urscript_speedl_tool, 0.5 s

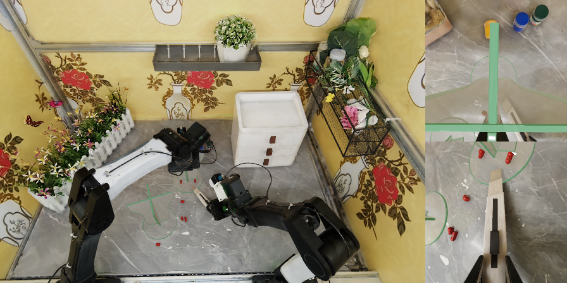R 3 850 400, -56 76 34, 79 37 48, 25. L -95 736 510, -4 91 40, 99 0 12, 5. Camera 894, 0 76 64, 100 -1 0

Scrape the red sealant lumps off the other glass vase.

speedl(in_tool([0.006, 0.002, 0.008, 0.00, 0.00, 0.00]), a=5) # right
rq_move(255) # right
speedl(in_tool([0.000, 0.000, 0.000, 0.00, 0.00, 0.00]), a=5) # left
rq_move(255) # left
